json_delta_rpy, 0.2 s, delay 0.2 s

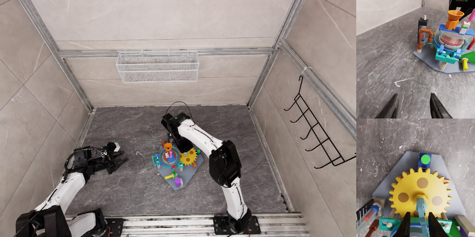R 332 -90 122, 9 -21 -97, -92 -40 0, 25. L 283 221 137, 53 -73 -43, -81 -59 1, 39. Camera -104 -50 896, 64 0 -77, -2 -100 -1

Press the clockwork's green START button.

{"right": {"grip": 0.28}}
